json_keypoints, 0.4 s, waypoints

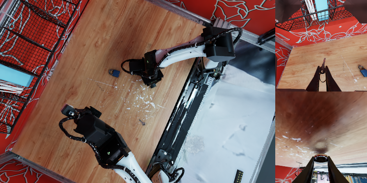R 226 -98 27, -24 26 -93, -65 -76 -5, 32. L 455 173 250, 85 -1 -52, -12 -98 -17, 15. Camera 251 39 872, 3 -7 -100, -90 -43 0
{"right": {"points": [254.4, -129.8, 139.6, 242.4, -78.8, 28.6, 208.8, -117.9, 26.3]}, "left": {"points": [352.7, 174.0, 312.0, 453.2, 155.5, 246.7, 457.3, 189.8, 252.7]}}

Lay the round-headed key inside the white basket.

{"right": {"points": [245.0, -131.5, 124.7, 215.6, -95.8, 13.5, 202.7, -111.0, 13.8]}, "left": {"points": [370.1, 207.0, 349.6, 473.5, 198.4, 288.5, 474.8, 218.2, 291.2]}}
